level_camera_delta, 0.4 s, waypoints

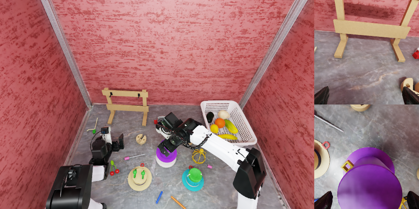R 70 733 413, -23 94 23, 69 -1 72, 91. L -234 770 491, 8 29 95, 99 -11 -5, 91. Camera 888, 1 72 69, 100 -2 0

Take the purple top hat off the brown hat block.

R496522504501503501500 L500500500
